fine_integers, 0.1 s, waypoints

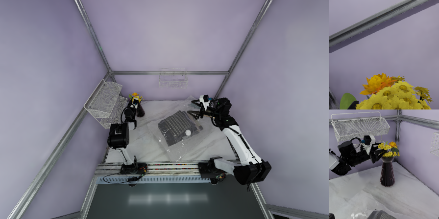R 308 -118 398, 43 90 -11, 90 -43 -1, 94. L 510 328 270, 97 -6 24, 5 -91 -41, 44. Camera -122 71 901, 63 -1 -78, -1 -100 0
30766,-11801,39819,-16340,-10172,-14531,9360,50994,32841,27048,-17240,4303,-22253,4447

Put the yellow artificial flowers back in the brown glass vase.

30755,-11782,39830,-16460,-10256,-14427,9375,50735,32857,26451,-17342,4219,-22305,3488
